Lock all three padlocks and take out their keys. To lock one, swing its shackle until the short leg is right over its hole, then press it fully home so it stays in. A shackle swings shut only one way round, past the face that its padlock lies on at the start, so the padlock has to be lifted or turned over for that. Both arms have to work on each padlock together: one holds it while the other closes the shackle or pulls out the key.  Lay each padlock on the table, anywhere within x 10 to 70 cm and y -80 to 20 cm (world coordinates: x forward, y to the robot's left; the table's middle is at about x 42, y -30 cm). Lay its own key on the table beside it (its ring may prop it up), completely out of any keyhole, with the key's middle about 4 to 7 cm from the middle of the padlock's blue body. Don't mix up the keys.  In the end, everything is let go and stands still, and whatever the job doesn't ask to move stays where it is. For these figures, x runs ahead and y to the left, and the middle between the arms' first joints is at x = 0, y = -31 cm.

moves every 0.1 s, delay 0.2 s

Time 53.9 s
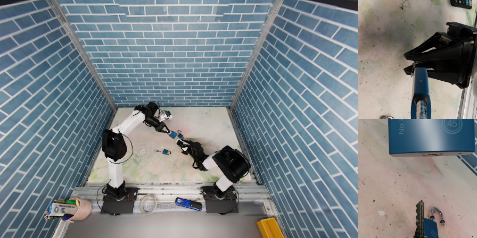C549 R503695369441527576559450564019 L482674372575563480530441425006

R500501500497499499500 L500504500498498500494
R500503499493498497500 L500508500495496500494
R501507499484495493500 L500519501488491500494
R501507501478492490500 L501526503482487498494
R500511500472490487500 L501533505477483497494
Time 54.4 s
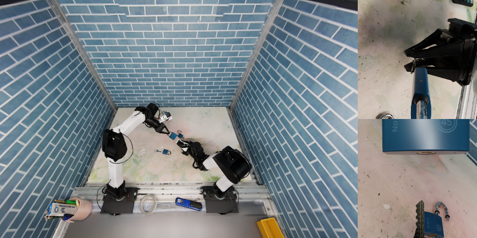C549 R503697369441533574557452567019 L482677371574564478532438428006

R501522494466488483500 L501536508474480496494
R503533486461486481500 L501539511472478496494
R505536481458485480500 L502542512470478495494
R506540479458486480500 L504545511472480495494
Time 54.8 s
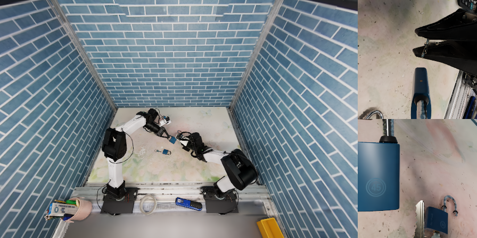C549 R503696373440553560547462580019 L481688369577559476541425449006

R507540475458486481500 L504546511474482496494
R506541474465488484500 L504542510482487496494
R505540475472490488500 L504537511488490496494
R504538477481493493500 L503531510493494496494
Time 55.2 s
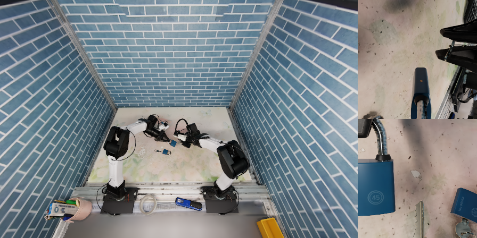C549 R503704374447579531533485593019 L481701369582551476547414478006

R501533483488496496500 L502527508496496497494
R499523490493497499500 L501522507497497498494
R498519493496498500500 L500519505497498498494
R499517493496498500500 L500516504497498498494
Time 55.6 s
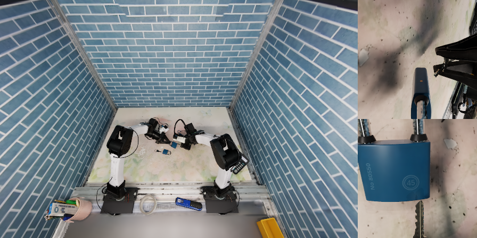C549 R504715370452587515528499596019 L482709371584549478547413485006

R499514492496498500500 L500515503497498498494
R499511493496498500500 L499512502496498498494
R499509492496498500500 L499510502496498499494
R500508491496498500500 L499510502496499499494
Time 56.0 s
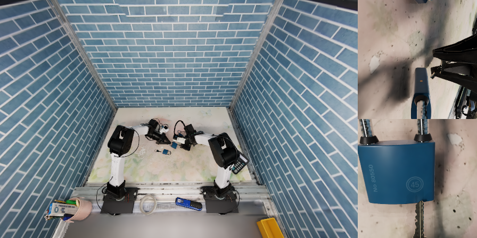C549 R504718370452587515527499596019 L482712371585549479546413485006

R500508491496498500500 L499510502496499499494
R500508490495498500500 L499510502496499499494
R500507491495498500500 L499507503497499499494
R500507492496499499500 L499505503
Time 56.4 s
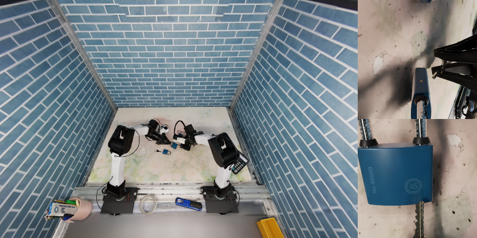C549 R503718370452586515527498596019 L482713371585547478545412486006

R501505493497499499500 L500504503
R501503494 L500504503
R502502495 L500504502
R502502496 L499504502
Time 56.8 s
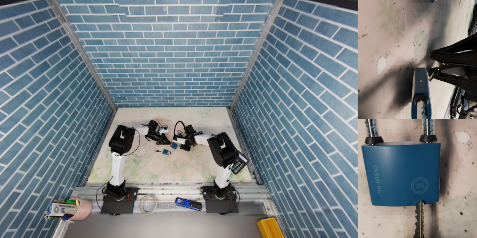C549 R503719369452587513526500596019 L482713371587545477543411489006

R502502496 L499504502
R502502496 L499503502
R501502497 L499503502
R501502497 L499503501
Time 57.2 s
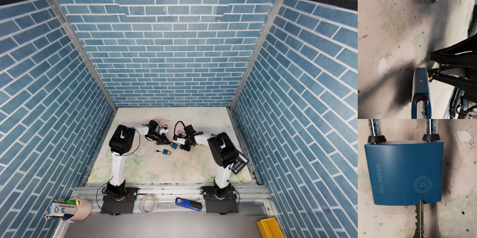C549 R503719369452587512526501596019 L482713371587545477543411490006

R502502497 L499503501
R502502498 L499504500
R502502498 L499503500
R502501499 L499503500
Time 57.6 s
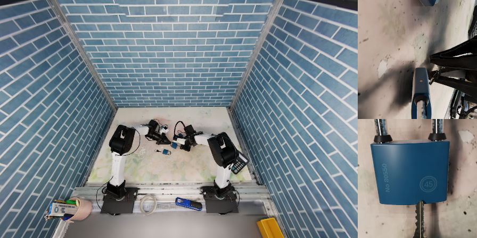C549 R503719369451587512526501597019 L482713372586545478544411489006

R501501499 L499503500
L499503500
L499503500
L499503500
L499502500
L499502500
R501501500500500499517 L499502500500500501533
R501501500500500499517 L499502500500500501533
R501501500500501499511 L501498498499500499523
L503491497499501495500
L503491497499501495500
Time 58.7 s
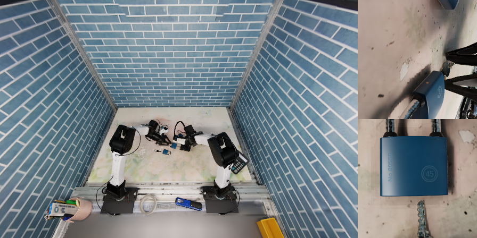C549 R503719369451587512526501597035 L481716373584550479549414488038

L503491497499501495500
R503497499 L500491498499501495500
R506493499 L496491499499501495500
R512482497 L487492501499500496500
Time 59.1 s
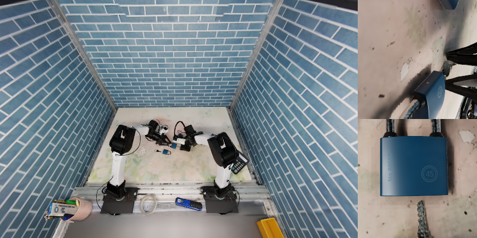C549 R503719369451587512526501597035 L481716373584550479549413488038

R517471497 L478492504498500497500
R517460507501505501506 L473482506498500498500
R514451522504509502506 L472471506498500498500
R508444542506518503518 L476458503499501498500
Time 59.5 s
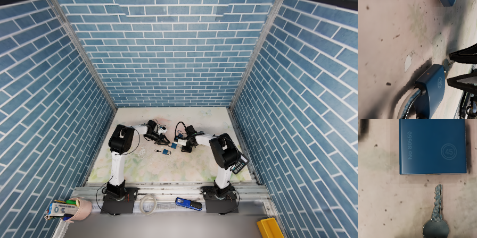C549 R507718364454589507526506596037 L477715374585549479547413487038

R503439558508527503515 L478446498499502498500
R501443564508531503520 L482439498507505497506
R501451563507533503512 L485434499516508495506
R499477551505526502509 L487440499525511494509
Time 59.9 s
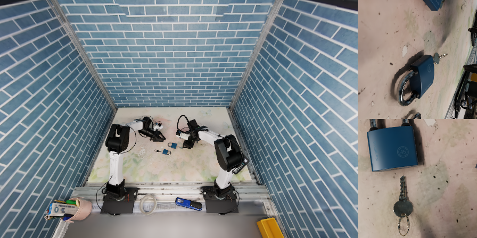C549 R510707372457589514541505591058 L470707377585549480546413485040

R496500541503519502500 L489447499530513494507
R495511530503512502500 L490453500533514494510
R492505529506508503500 L490454502536514494507
R492492529510505505500 L489453503538514494510
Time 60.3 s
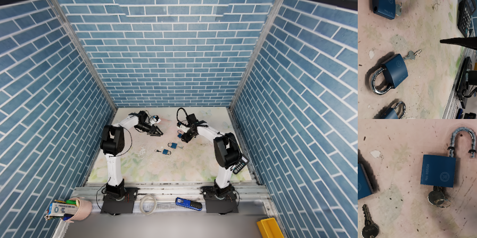C549 R511704382463590522560505580070 L466692379586549483539417460052

R492485527511504505500 L489453504539514494507
R493484524510503505500 L489453504539514494510
R494486521509503504500 L490454504539514494507
R494486520508502504500 L491461502532512495506
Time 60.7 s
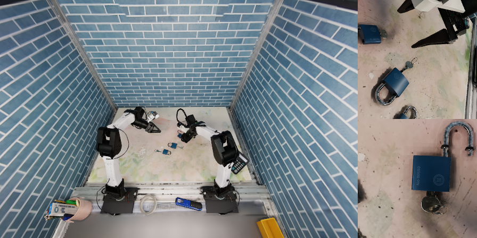C549 R511707384464591523563505578070 L464681381587548488527435429064

R494486519508502504500 L493466500525510495500
R494487517507502503500 L495475498516506496500
R495488515506501503500 L497480496509503497500
R497490512505501502500 L498483496505501498500
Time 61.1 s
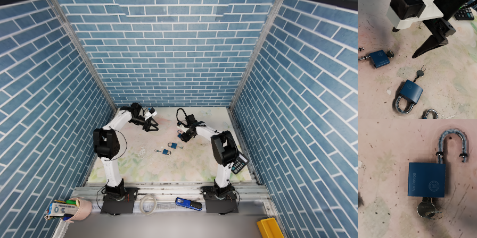C549 R510707386464589526564504577070 L462674383587548493516458411072

R497492508503500502500 L498483496503501498500
R498495504 L498483496503500498500
R499498501 L498483496502500498500
L498485497
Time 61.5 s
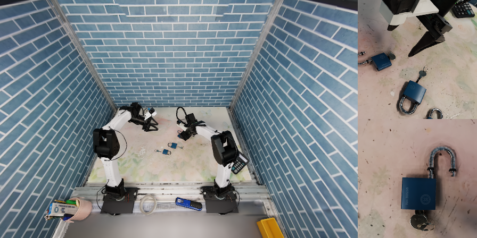C549 R509704389462587530564501576070 L462673383587548493513462408072

L499489498
L500495499
hold
hold
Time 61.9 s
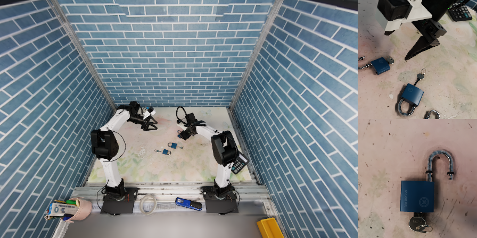C549 R509704389462587531564501576070 L461669382588547494513464408072

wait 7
R496506503500501499500
R492512506
R486520514500504500500
R479524520501505500500
